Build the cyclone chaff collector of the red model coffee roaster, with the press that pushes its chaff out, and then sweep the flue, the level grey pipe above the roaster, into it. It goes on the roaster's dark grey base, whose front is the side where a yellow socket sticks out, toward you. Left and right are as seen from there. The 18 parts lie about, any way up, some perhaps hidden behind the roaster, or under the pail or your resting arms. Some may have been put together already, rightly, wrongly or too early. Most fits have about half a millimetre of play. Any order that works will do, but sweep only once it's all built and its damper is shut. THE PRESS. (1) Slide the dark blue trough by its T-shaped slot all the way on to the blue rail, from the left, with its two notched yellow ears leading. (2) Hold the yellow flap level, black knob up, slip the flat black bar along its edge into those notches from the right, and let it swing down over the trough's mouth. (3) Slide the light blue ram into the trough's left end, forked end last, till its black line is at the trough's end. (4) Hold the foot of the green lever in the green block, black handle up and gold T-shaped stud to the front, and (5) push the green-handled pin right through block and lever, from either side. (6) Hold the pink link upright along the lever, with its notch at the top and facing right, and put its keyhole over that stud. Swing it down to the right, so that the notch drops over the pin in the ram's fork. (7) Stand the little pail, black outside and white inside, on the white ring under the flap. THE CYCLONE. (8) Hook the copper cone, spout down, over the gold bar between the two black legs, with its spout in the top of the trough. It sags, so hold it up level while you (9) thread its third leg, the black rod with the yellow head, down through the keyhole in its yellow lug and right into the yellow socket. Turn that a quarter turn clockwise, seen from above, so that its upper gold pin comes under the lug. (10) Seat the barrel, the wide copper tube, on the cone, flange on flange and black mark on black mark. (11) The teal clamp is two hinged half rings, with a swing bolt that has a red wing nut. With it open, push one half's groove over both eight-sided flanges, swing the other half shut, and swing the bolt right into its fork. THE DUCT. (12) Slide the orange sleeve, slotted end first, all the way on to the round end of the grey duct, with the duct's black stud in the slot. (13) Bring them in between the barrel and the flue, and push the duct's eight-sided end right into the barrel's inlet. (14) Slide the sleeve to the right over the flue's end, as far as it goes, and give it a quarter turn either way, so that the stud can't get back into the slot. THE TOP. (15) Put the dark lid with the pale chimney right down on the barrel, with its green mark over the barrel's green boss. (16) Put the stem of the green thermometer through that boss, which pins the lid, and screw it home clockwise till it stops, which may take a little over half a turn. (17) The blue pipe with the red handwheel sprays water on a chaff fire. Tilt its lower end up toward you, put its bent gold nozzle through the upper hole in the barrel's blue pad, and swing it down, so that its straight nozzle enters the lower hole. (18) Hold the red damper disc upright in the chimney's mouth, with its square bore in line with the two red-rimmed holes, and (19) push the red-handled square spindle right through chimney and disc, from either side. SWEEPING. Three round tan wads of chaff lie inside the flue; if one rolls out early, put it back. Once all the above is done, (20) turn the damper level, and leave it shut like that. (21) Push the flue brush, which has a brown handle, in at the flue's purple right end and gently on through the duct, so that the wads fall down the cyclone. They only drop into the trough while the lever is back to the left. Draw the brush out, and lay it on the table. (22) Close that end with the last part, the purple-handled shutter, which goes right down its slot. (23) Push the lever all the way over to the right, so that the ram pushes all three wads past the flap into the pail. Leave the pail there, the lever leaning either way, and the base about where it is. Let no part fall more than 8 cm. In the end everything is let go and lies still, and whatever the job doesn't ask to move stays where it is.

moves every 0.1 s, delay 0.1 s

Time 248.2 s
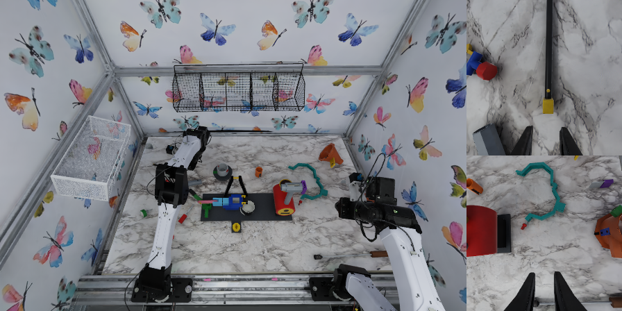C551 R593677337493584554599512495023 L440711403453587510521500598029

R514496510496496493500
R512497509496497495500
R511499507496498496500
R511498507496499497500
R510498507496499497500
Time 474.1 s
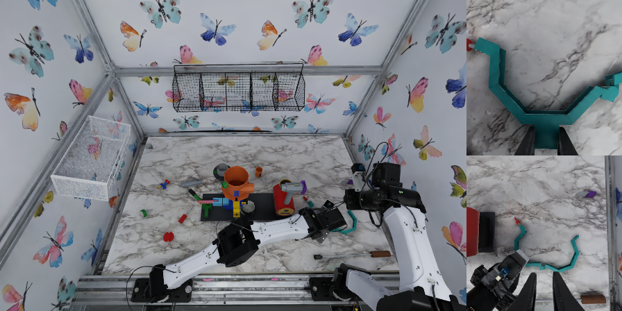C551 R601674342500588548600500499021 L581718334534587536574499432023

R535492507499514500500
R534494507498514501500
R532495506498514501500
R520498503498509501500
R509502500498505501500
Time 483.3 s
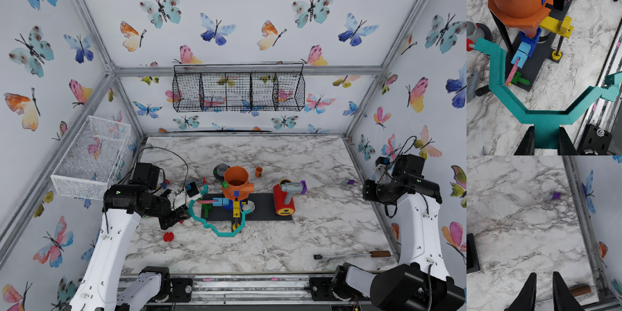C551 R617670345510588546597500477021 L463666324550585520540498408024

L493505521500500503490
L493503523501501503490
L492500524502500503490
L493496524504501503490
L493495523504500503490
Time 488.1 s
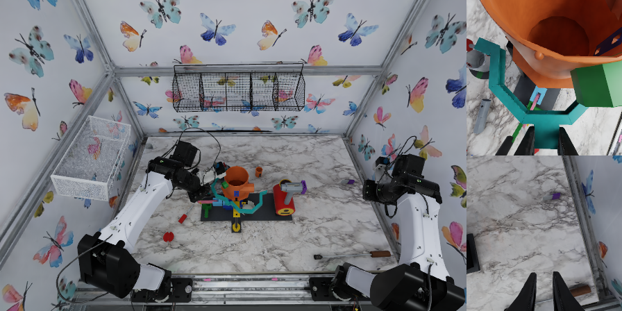C551 R617670345510588546597500477021 L479671348547586520540500408024

L507507499
L506509498
L505510497
L503510497498499501490
L503509497497499501490
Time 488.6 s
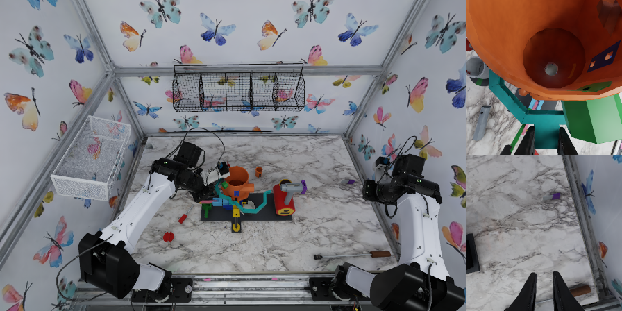C551 R617670345510588546597500477021 L483671348548585521539501408024

L501509497497499501490
L499509498498499501490
L498507498
L498507498
L498507498
L498506498
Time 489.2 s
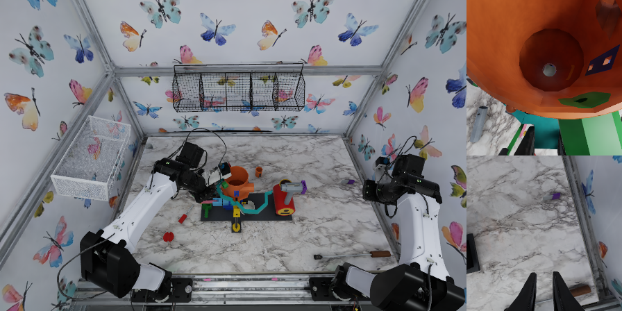C551 R617670345510588546597500477021 L483673348548586520540499408024

L498503498
L499500499
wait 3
L501498499
L502498500
L503498500
L504498500
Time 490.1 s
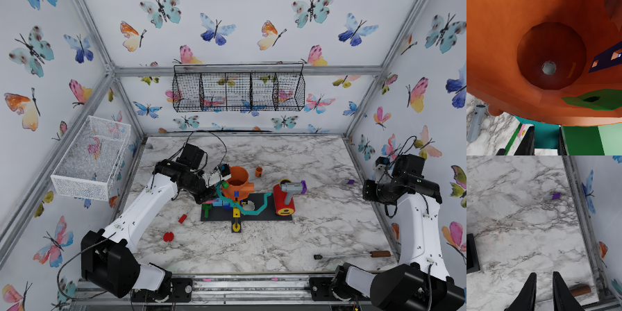C551 R617670345510588546597500477021 L483674347547586519540499408024

L503498500
L502498500
L501498500
L501498500
L501498500
L501498500
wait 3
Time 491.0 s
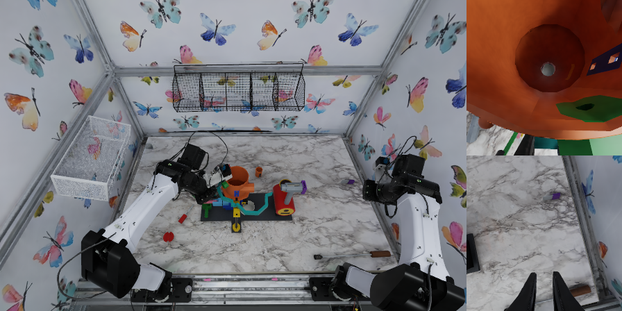C551 R617670345510588546597500477021 L484674347547586519540499408024

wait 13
L500500500499500501490
L501501500499500502490
L501501500
L503503500499501502490
L503503501
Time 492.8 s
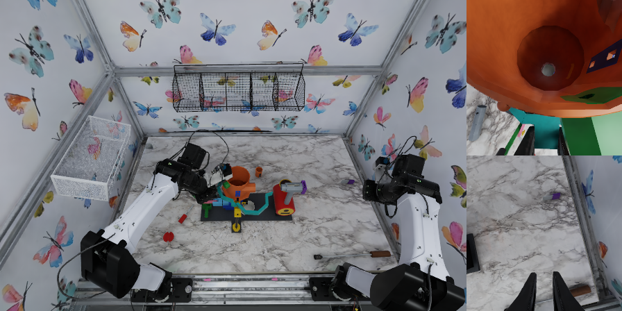C551 R617670345510588546597500477021 L484673347546587520540500408024

L504504501
L504506501
L505507501
L506507501
L507507501
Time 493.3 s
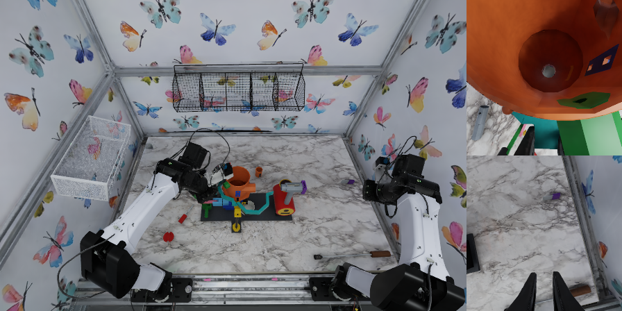C551 R617670345510588546597500477021 L484672347545587521540501408024

L508507501
L509507501
L509508501
L508508501498502499490
L500500500500500500490
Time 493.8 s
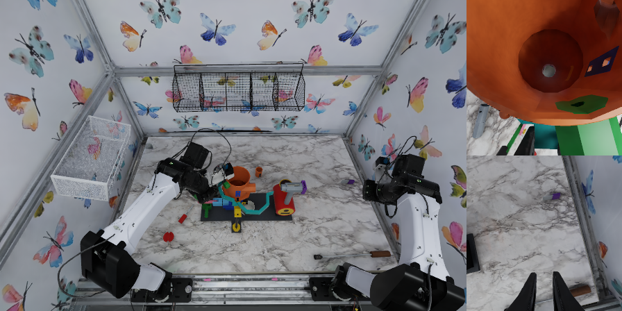C551 R617670345510588546597500477021 L485672347544587521541502409024

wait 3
L500502500
L500504500500499499490
L500505500
L501507500
L501508500
L501510500
L502509500
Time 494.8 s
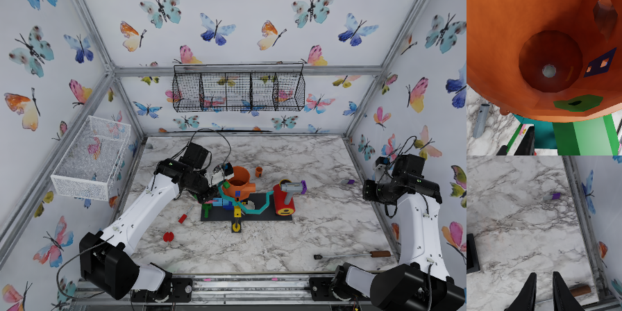C551 R617670345510588546597500477021 L485671347544587522541502409024

L503508500
L504508500
L504508500
L505508500
L505508501
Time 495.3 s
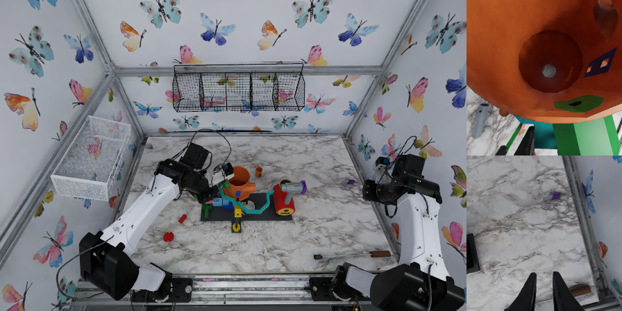C551 R617670345510588546597500477021 L485671347544587522542502409024

L506508501
L500500500500500500490
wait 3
L499501500499501499490
L498501500499502498490
L498502501498502497490
L498502500498503497490
L498504501498503498490
L497505502499503498490
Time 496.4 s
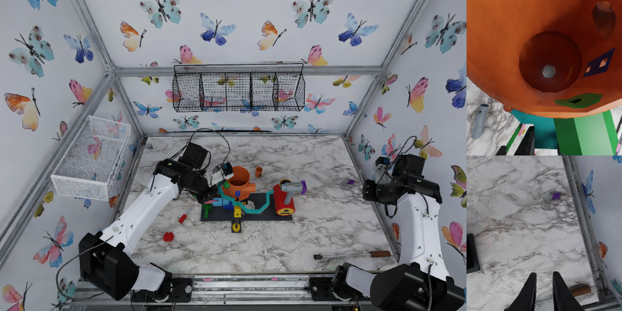C551 R617670345510588546597500477021 L484671347546586522541501409024

L497507503499503499490
L498508503
L498510502
L499511502
L500512501
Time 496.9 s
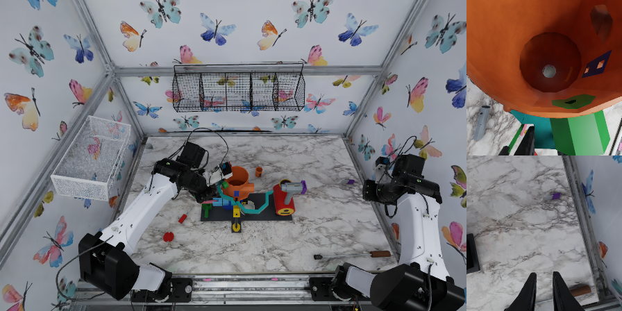C551 R617670345510588546597500477021 L484671347547586522540502408024

L502513500
L502513500
L502513499
L502512500
L501511500
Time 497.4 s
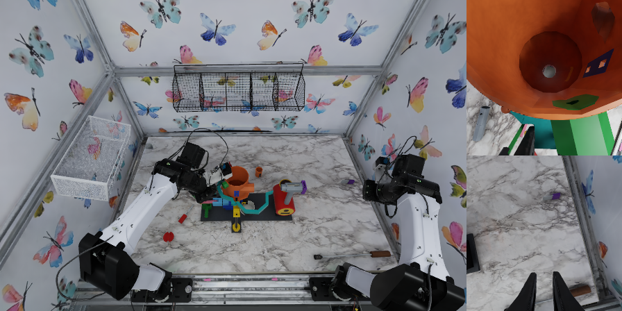C551 R617670345510588546597500477021 L484671347547586521539501408024

L501511500
L501510500
L501510500
L500509500
L500507500
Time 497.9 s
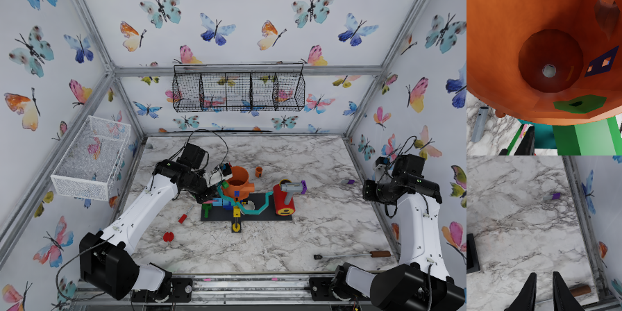C551 R617670345510588546597500477021 L484672347547586521539501408024

L500507500
L500506500
L500506500
L498505500
L496504499497500500490
L496503499
L496503499
L494504500
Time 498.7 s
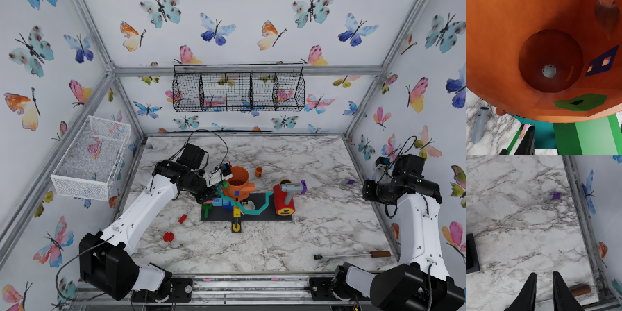C551 R617670345510588546597500477021 L484672347547585521539501408024

L493504500498500500490
L494505500
L496505500
L500502499
L502501499
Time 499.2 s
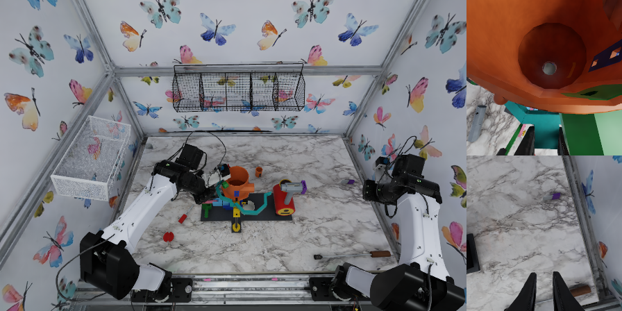C551 R617670345510588546597500477021 L483674347547586520540500408024

L502500499
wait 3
L501499500
hold
L502499500
L502499501
L502500501
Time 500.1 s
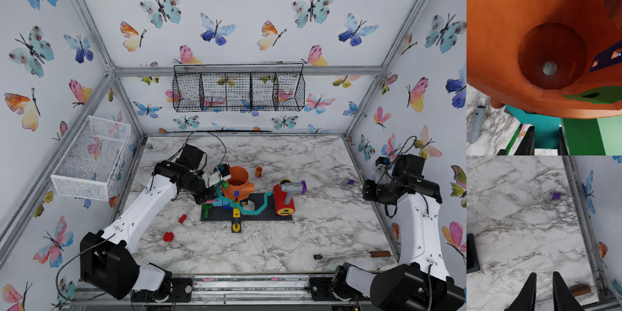C551 R617670345510588546597500477021 L483674347547586520540500408024

L502500501
L503499501
L503499502
L503499502
L502499503
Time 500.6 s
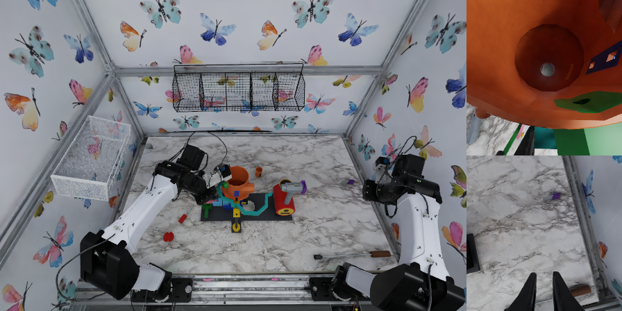C551 R617670345510588546597500477021 L484674347548586520540499408024

L503499503
L503499503500501501490
L503499503
L502499502
L502499501
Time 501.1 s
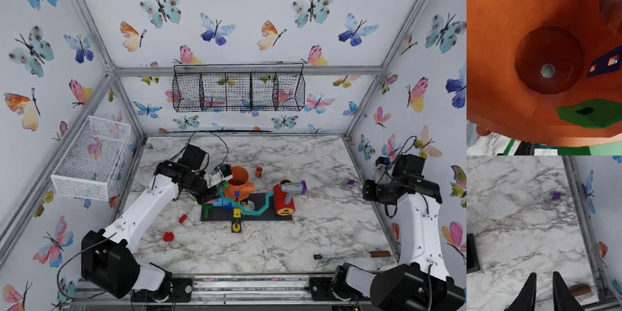C551 R617670345510588546597500477021 L484674347548586519539499408024

L502499501
hold
hold
hold
hold
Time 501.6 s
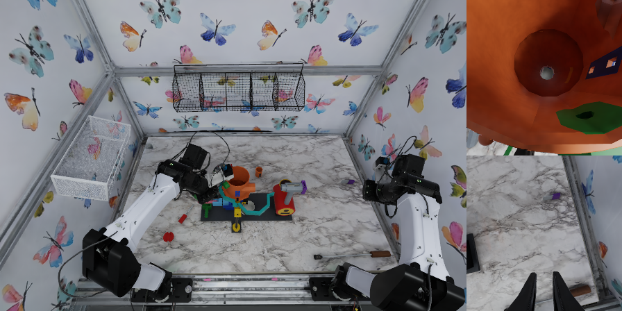C551 R617670345510588546597500477021 L485674347548586519539499408024

hold
hold
hold
hold
hold
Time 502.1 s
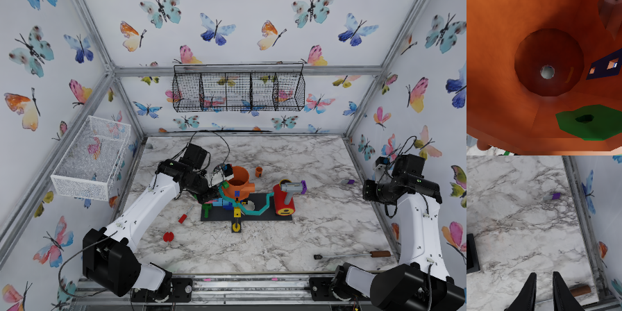C551 R617670345510588546597500477021 L485674347547586519539499408024

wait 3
L501500501501499501490
L502500501
L502500501
L501501501
L501501501
L501501501
hold
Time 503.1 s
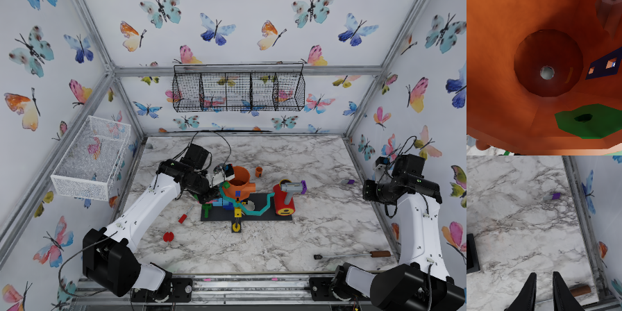C551 R617670345510588546597500477021 L486674347546586520539500408024

hold
hold
hold
hold
hold
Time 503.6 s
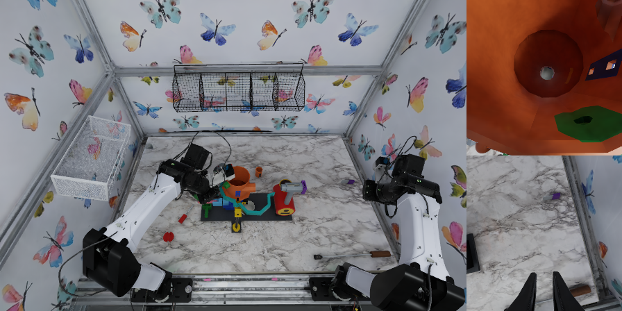C551 R617670345510588546597500477021 L486674347546586520539500408024

hold
hold
R487493496502494498479
R474486491504488496479
R471484489505486496494
R466481486506483494500
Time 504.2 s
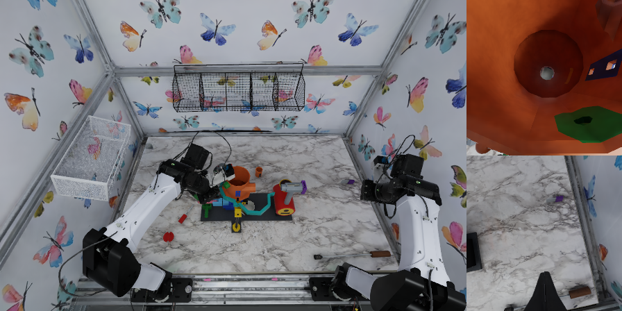C551 R612665345510585552599498485000 L486674347546586520540500408024

R465483486505482494500
R460482487506479492500
R460480487507479491500
R462480488508479490500
R465480489508481489500
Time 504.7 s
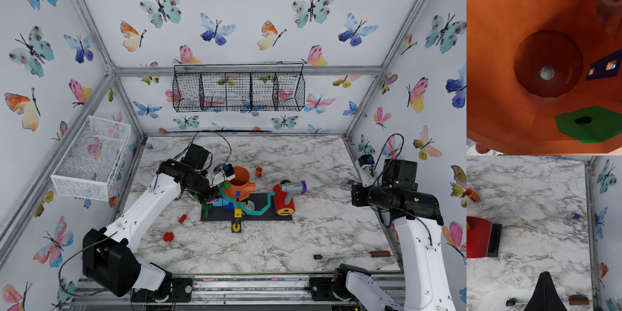C551 R598657341502578562599491508000 L486674347546586520540500408024

R466481491509482488500
R467480492511482488500
R468480493512483489500
R469480495514484489500
R466483497515484490500
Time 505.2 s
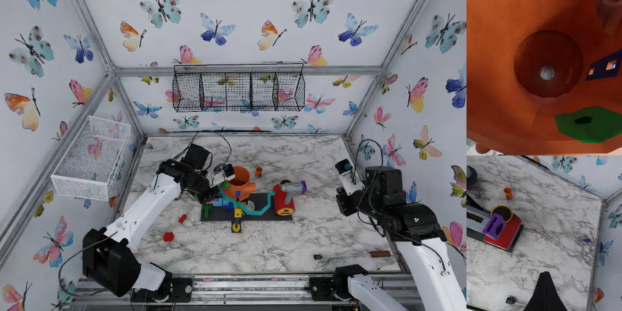C551 R580651337490571570590477536000 L486674347546586520540500408024

R465485498515484491500
R465490499515485492500
R464493500515485493500
R477494502512491495500
R476493501513491497500
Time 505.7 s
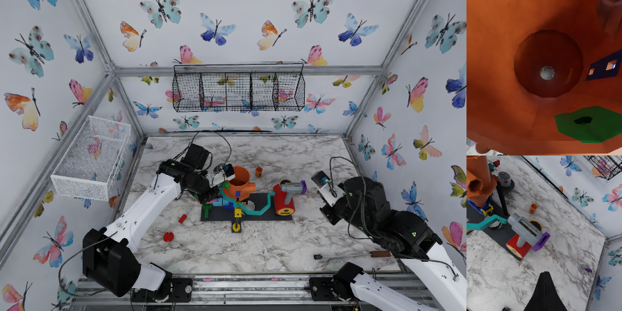C551 R562648332473561574572462558000 L486674347546586520540500408024

R472494500514489498500
R474496499511490498500
R472497499512489498500
R468497499513488498500
R471499499511489498500
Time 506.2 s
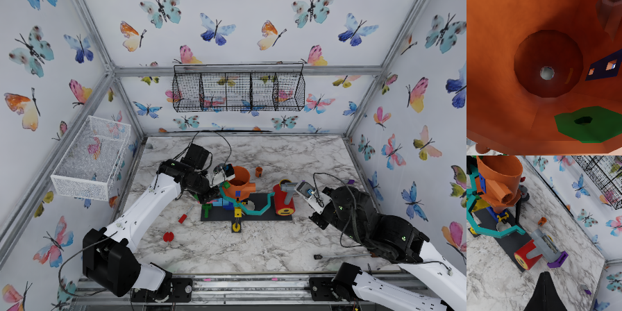C551 R552648331463555575561454564000 L486674347546586520540500408024

R469501498512488499500
R466501497513487499500
R470502497511488499500
R467503496512487499500
R465503496513486499500
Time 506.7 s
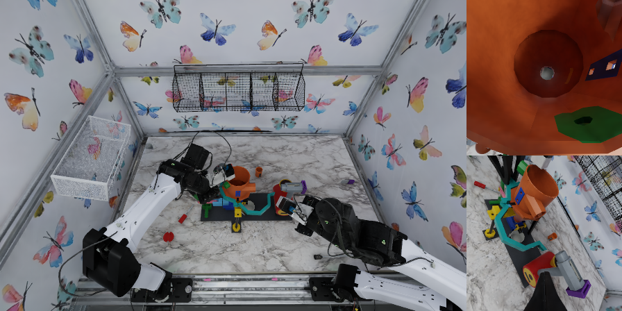C551 R540653327451550571545445570000 L486674347546586520540500408024

R468504496511487499500
R468509495511486498500
R467512494511485497500
R471513492509486497500
R474513492508487496500
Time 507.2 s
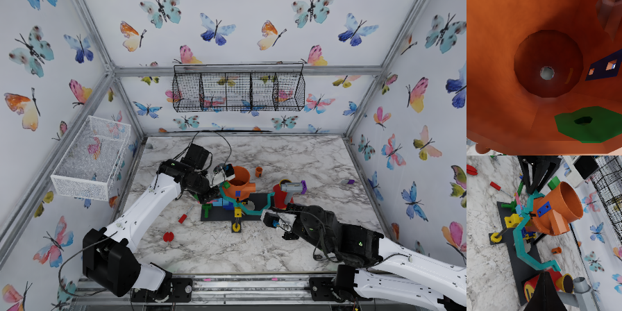C551 R528660325443548566527435571000 L486674347546586520540500408024

R478511493508488497500
R481511493507490496500
R483512494506491496500
R485509495505492497500
R487508496505493498500
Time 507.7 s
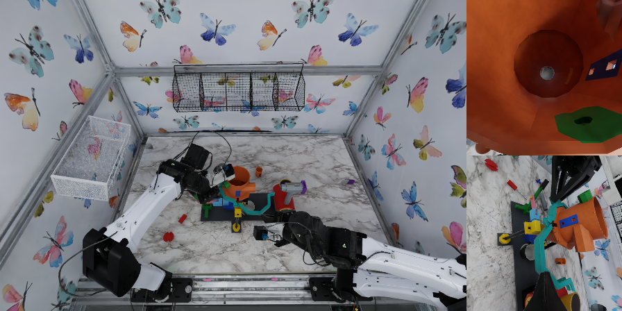C551 R522667322438550561512429570000 L486674347546586520540500408024

R490505497504495499500
R491503497503495500500
R492503497503496500500
R492505496503496500500
R492507496503496499500
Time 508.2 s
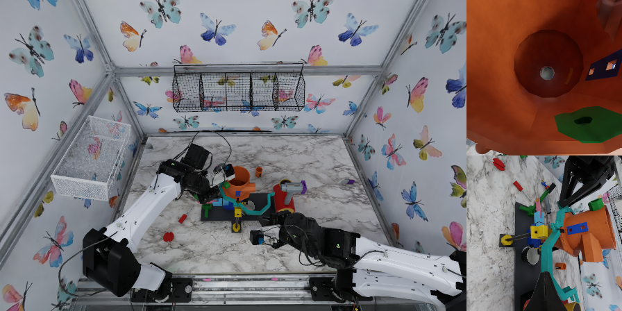C551 R519670322437550559505427568000 L486674347546586520540500408024

R491507496503495499500
R492504497502496500500
R494502498502497500500
R496500498
R497499499
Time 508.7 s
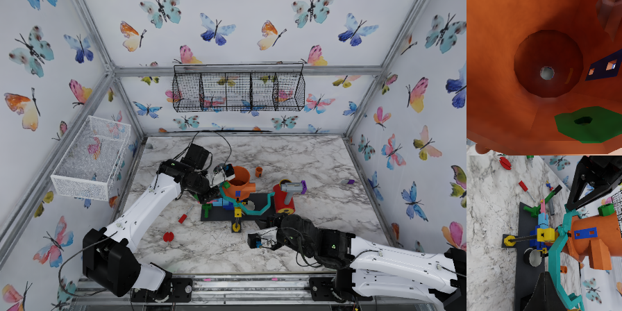C551 R518672321436551557501426568000 L486674347546586520540500408024

R497499499
R497499499
R497500499
R498501499
hold
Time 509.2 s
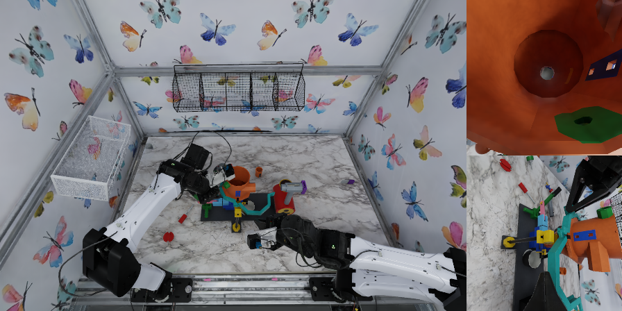C551 R517672321435550557501426567000 L486674347546586520540500408024

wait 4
L500501500
L500501500499500501490
hold
L500500500
L501500501
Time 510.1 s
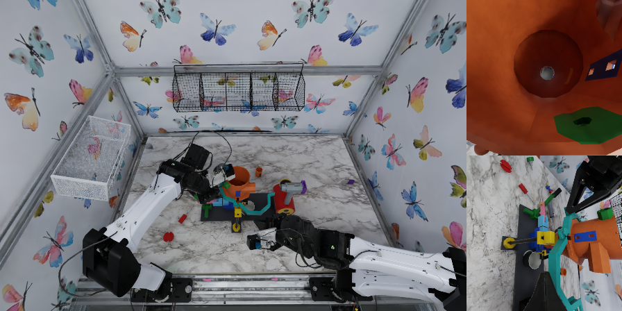C551 R517672321435550557501425567000 L486674347546587520540500408024

L501500501500500500490
hold
L501500501
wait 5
L501500500500499501490
hold
L501500500
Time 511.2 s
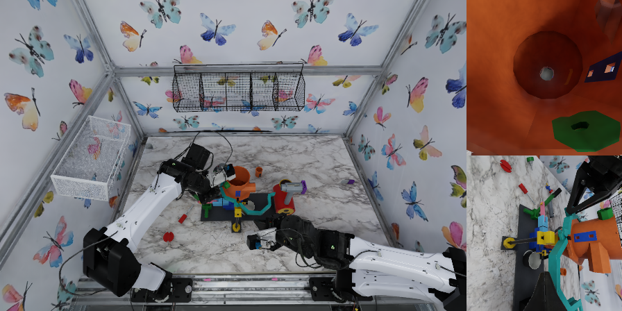C551 R517672321435550557501425567000 L487674347545587520540500408024

L501500500499499501490
hold
L501499500499498501490
L501500499
L501499498
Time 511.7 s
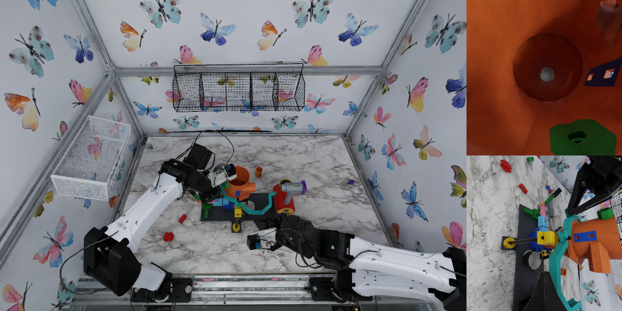C551 R517672321435550557501425567000 L487674347544587520541500409024

L501499499
L501499499
L502499499
L502499499
L501499499
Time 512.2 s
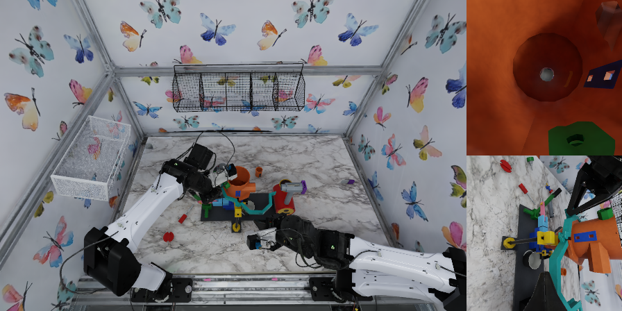C551 R517672321435550557501425567000 L487673347544588521542500409024

hold
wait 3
R501501504500505500500
R502501507501509500500
R503501510501513500500
R503499510501512501500
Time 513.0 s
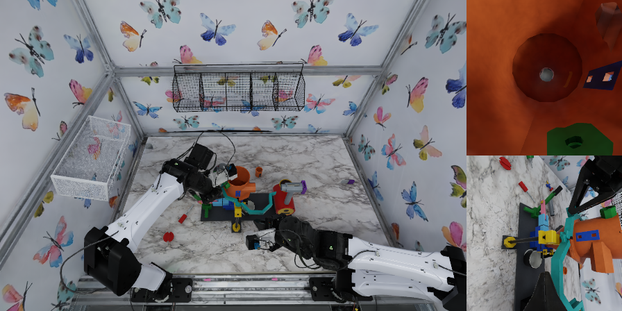C551 R517674321438551559502426567000 L487673347544588520542500409024

R503497510501512502500
R501495510501512503500
R499496509500511503500
R497495509500511504500
R497491508500509505500
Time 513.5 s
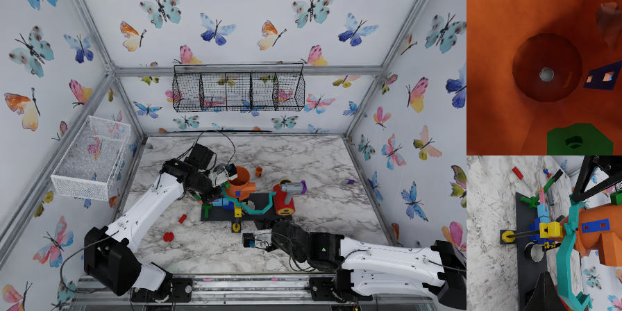C551 R518677323445553565507426567000 L487673347543588520542500409024

R497486506501507505500
R497483506502505506500
R497483505502504505500
R497486505502503504500
R497486504502502504500
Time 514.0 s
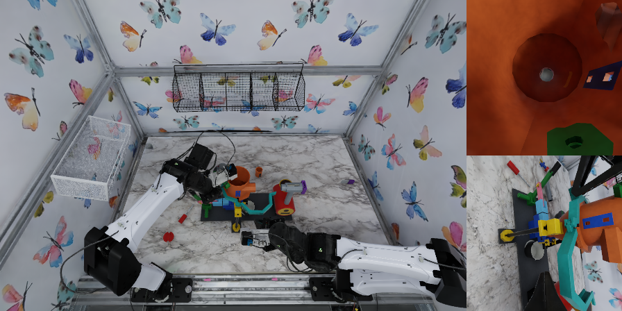C551 R518677323448553567512426567000 L487673347543588520542500409024

R497488503501502503500
R498492502
R499496501
hold
R500502500
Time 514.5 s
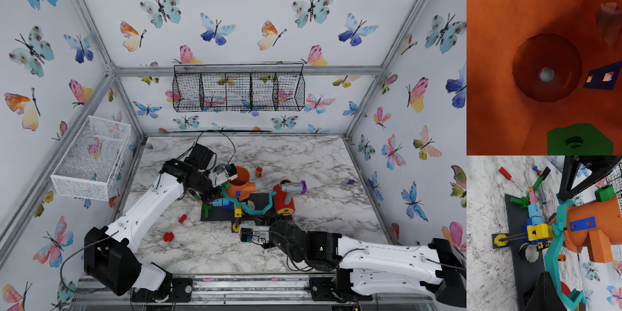C551 R517674324448550569516426565000 L487673347543588520542500409024

R500502500
R500502500
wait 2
R501501502
R501501505
R501500506
R501500508
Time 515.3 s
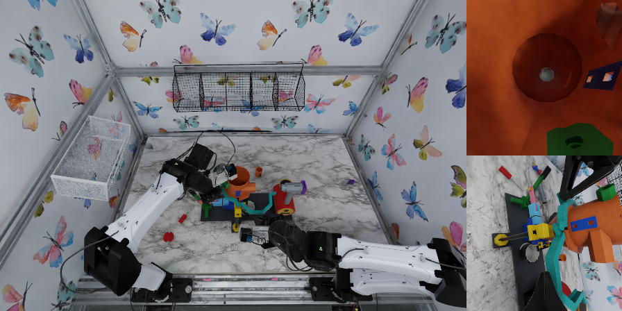C551 R517674325448550569515426565000 L487673347544588520542500409024

R501500508
R500499506
R500499506
R501498507
R501498507
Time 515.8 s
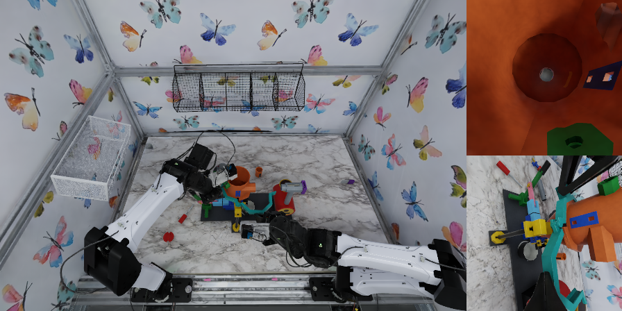C551 R518675327449552569515426566000 L487673347544588520542500409024

R502498508
R502498508
R502498507
R502498507502498502500
R502499507502498502500
